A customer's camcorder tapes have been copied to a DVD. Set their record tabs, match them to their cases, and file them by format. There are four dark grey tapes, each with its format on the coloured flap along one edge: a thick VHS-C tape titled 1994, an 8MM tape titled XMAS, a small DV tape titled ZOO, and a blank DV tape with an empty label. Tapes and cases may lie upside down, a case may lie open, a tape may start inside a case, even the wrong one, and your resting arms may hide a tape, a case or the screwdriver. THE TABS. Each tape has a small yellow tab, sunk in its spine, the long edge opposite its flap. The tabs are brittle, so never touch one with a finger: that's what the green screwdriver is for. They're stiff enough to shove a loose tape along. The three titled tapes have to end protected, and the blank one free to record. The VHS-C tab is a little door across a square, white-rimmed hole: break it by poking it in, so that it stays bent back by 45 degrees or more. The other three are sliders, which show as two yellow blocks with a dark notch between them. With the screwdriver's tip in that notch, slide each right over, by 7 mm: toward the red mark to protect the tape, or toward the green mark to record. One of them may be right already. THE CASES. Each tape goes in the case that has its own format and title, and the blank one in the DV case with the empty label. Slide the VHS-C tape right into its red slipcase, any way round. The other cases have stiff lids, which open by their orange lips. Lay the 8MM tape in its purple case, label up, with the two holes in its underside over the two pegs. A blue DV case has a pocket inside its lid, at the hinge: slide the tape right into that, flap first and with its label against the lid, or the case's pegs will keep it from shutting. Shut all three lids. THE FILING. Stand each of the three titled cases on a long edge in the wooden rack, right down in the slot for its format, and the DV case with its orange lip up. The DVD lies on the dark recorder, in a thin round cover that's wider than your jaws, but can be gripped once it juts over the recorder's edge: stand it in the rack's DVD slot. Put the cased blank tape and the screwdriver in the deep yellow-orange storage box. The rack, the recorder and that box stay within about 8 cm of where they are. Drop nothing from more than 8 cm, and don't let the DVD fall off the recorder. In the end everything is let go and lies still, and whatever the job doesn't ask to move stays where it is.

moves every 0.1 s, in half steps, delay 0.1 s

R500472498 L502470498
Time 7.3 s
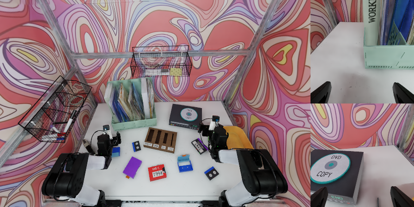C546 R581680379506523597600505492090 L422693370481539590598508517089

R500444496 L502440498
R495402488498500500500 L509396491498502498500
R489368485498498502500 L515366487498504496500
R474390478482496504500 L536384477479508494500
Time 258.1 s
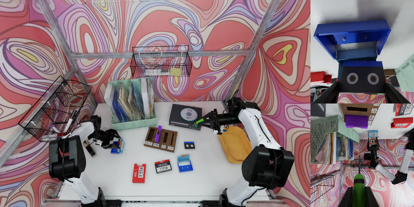C546 R554646354412543520479503402015 L438695354555583508504488599065

L499514484494500505490
L500514480492500505490
L500510480492498505490
L502508480494498503490
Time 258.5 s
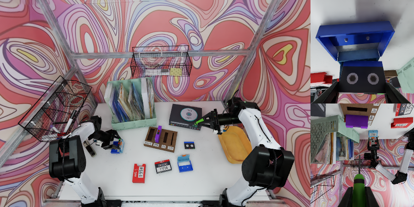C546 R554646354412543520479503402015 L438696353555583507504489599065

L500506482
L501504486
L499500494492500505490
L500502496486500505490
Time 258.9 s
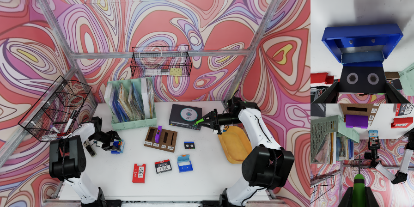C546 R554646354412543520479503402016 L438697352555584506503491600065

L502504498480500506490
L500506498476498506490
L499512492481498508490
L499516488487498509490
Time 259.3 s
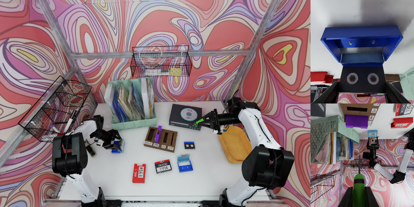C546 R554646354412543520479503402016 L439698353553585500504497600065

L499516486491498511490
L499520488493498511490
L497520488493498511490
L497516488495498508490
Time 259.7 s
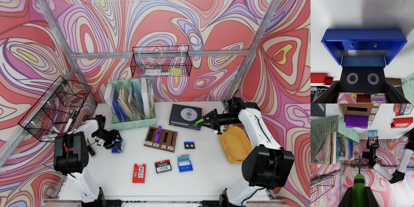C546 R554646354412543520479503402016 L439699353551586498504500600065

L495512488495498506490
L495512488494498505490
L495510488494498505490
L497510488494500503490
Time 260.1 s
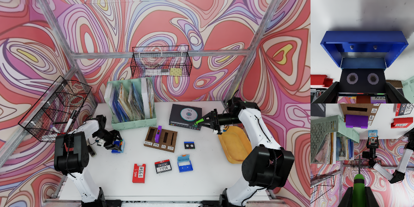C546 R554646354412543520479503402015 L439700353549587498504500600065

L497508490
L497506492
L497506492
L497506492
L499506492
L499506492
L499504492
L499504492
L499504492496500500521
L499504494498500502521
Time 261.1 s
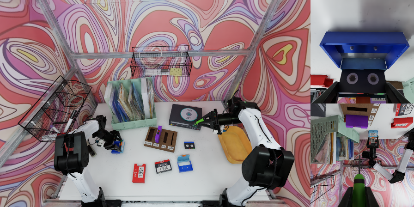C546 R554646354412543520479503402016 L439700353549587497503501600065

L499504494498500502518
L501494506
L501486514508500499500
L503486514508500497500
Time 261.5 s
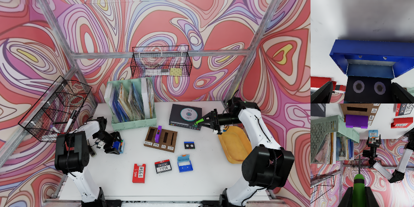C546 R554646354412543520479503402015 L438703350547588493504506600084

L501486514508500497500
L501486514508500497500
L497474514508498497500
L491460515508498497500
L485442511506500499500
L482428504
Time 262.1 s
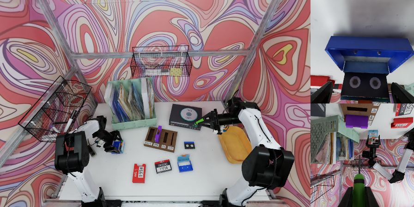C546 R554646354412543520479503402015 L438700352547588495504503600084

L490424495514526503500
L501428486523550508500
L508440479531572511500
L512450479535582515500
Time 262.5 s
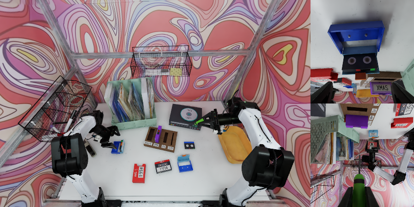C546 R554646354412543520479503402016 L437690354546589498515495599084

L512456479538588517500
L508458481538590519500
L507456485540590519500
L505454486540592519500
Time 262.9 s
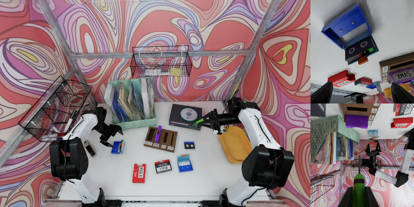C546 R554646354412543520479503402016 L440683351539592496554481582084

L505456486538592519500
L503456486538592519500
L501462488534594521500
L499466490532594521500
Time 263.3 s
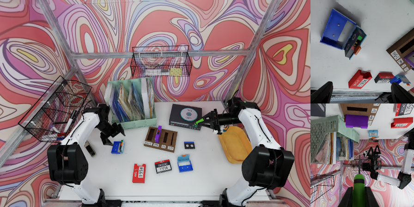C546 R554646354412543520479503402015 L443677348529596497587475541084

L497480494528596524500
L496490496525596528500
L492502501519596530500
L491510507515596533500
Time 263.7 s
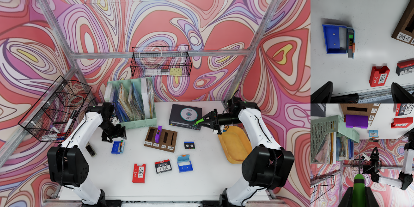C546 R554646354412543520479503402016 L444675347519598497598481501084

L489520513509596533500
L487530517503596536500
L488536519497594536500
L488534519495594537500
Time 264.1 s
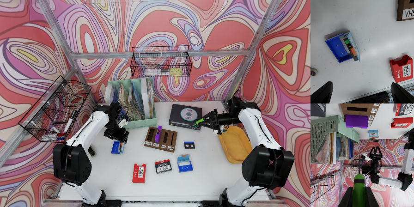C546 R554646354412543520479503402016 L444677347503600495590495456084

L490530521493594537500
L490526521493594537500
L492524523489594535500
L492522523487594535500
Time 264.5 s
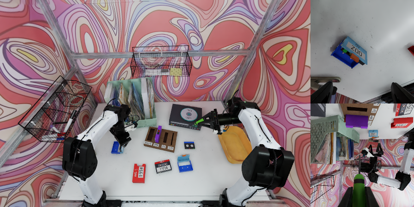C546 R554646354412543520479503402016 L445682348484599494560505420084

L492520525485590535500
L494520525483588536500
L496516524485576531500
L496512522486564527500
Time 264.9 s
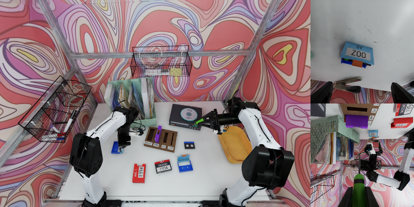C546 R554646354412543520479503402015 L445685350468595497520504402084

L494508519492542519500
L493504517495524512500
L493504515499512508500
L495506512499508506500
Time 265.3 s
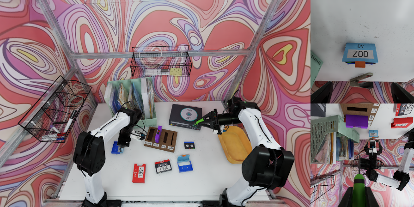C546 R554646354412543520479503402015 L445685351460592500500500400084

L495508510498506504500
L497508508498504504500
L499506508
L501504506
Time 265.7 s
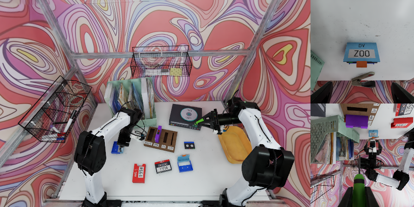C546 R554646354412543520479503402016 L445686352459591500497499400084

L498500504
hold
hold
hold
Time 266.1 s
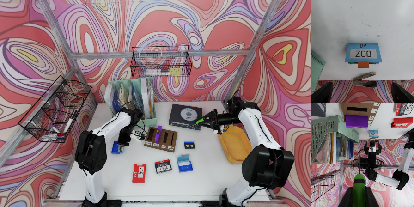C546 R554646354412543520479503402016 L445686353458591501497499400084

hold
L502500500500500500460
L500500500500500500460
L500500500500500500470
L500500500500500500490
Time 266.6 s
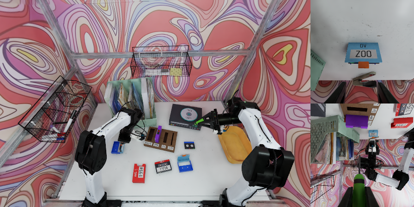C546 R554646354412543520479503402015 L445686353458591501497499400040

L500500500500500500495
hold
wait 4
L496518496
L492534495
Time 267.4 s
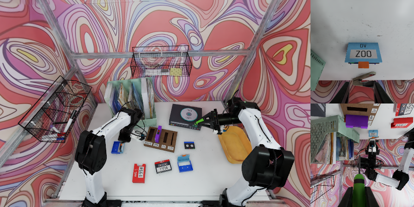C546 R554646354412543520479503402015 L445686353458591501497500400035

L487546493
L485546493
L484540499
L480536502
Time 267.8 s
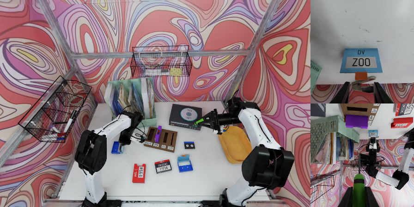C546 R554646354412543520479503402015 L444693352458591500496499400035

L484524501
L488514501
L492508499
L492506495
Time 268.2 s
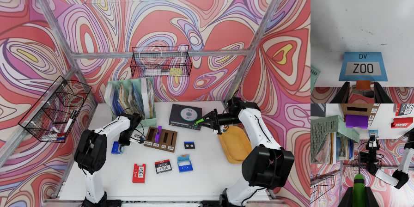C546 R554646354412543520479503402015 L443696352458591502496500400035

L491506491
L491504491
L493502493
L496498496
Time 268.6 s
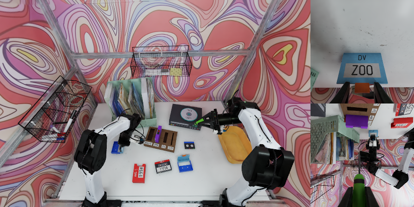C546 R554646354412543520479503402015 L442697352458591501496499400035

L498498498
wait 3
L500498498500500500495
L500498498500500500495
L500498498500500500495
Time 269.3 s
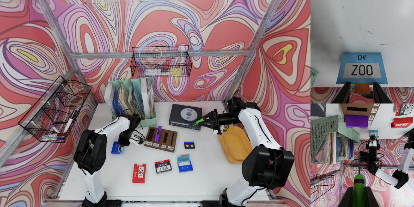C546 R554646354412543520479503402015 L442697352458591501496499400031

L500498498500500500495
L502498498500500500495
L502498500500500500495
L502498500500500500495
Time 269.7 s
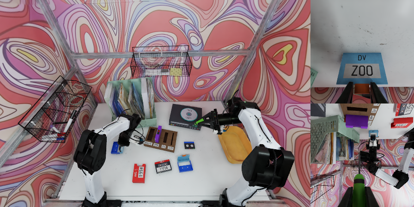C546 R554646354412543520479503402016 L442697352458591501496499400025

L502498500500500500495
L502498500500500500495
L502498500500500500495
L502498500500500500495
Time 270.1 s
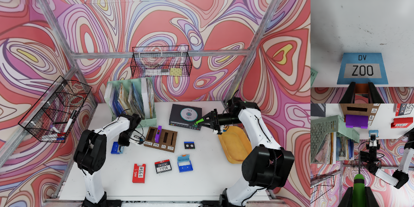C546 R554646354412543520479503402015 L442697352458591501496499400019

L502498500500500500495
L502498500500500500509
hold
hold
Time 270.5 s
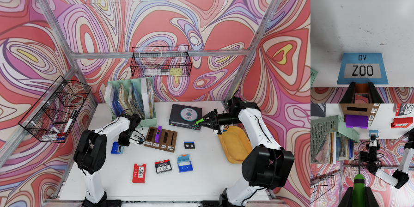C546 R554646354412543520479503402016 L442697352458591501496499400019

hold
hold
hold
hold
hold
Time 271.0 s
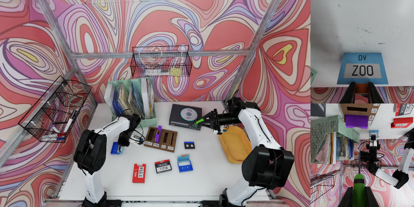C546 R554646354412543520479503402015 L441697351457590500496498400019

L500500504
L500500504
L502500504
L494500505501500484500
L484500505501500468500
L476500504500500454500
L474506500499502448500
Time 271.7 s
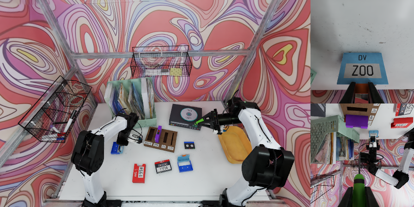C546 R554646354412543520479503402016 L440696352465594500498499400019

L484512501497506444500
L492518501497510442500
L494520503497512442500
L496518500499512440500
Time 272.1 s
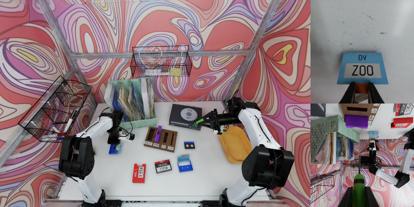C546 R554646354412543520479503402015 L432695352492600499501499400019

L496518500501512440500
L498518500501510440500
L498520500501510442500
L496526498501510442500
